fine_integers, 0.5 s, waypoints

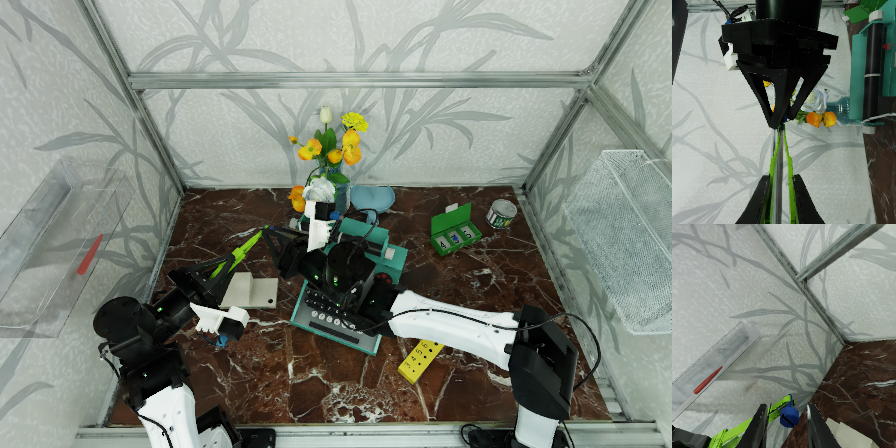R 318 196 329, 63 77 7, 61 -45 -65, 30. L 251 269 327, 76 -65 2, 2 -1 -100, 17. Camera -79 74 873, 61 0 -79, 0 -100 0
31760,19629,32906,-16320,-1445,-12281,2990,25085,26864,32672,-7716,16871,-17247,1703

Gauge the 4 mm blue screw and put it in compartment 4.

31865,19596,33050,-16389,-1401,-12212,448,25086,26862,32651,-7742,16863,-17246,1396
